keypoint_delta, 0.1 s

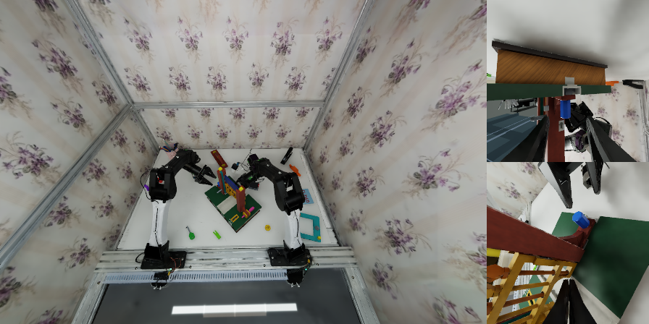R -49 777 468, -79 56 -24, 21 61 76, 0. L -186 787 522, 81 52 -27, 33 -2 95, 46. Camera 883, 0 76 65, 100 0 0

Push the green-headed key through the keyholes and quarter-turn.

R500500500 L500444460496509493478518491
